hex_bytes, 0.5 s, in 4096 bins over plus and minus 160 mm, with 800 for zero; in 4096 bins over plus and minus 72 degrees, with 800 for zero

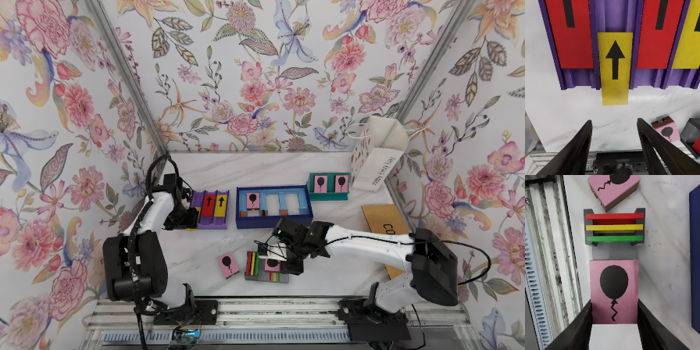R 68 792 269, -32 95 2, 8 1 100, 53. L -283 780 402, 1 99 11, 100 -1 2, 61. Camera 881, 0 77 64, 100 0 0

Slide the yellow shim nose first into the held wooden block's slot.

8008008008008008009378038038638047F980057D
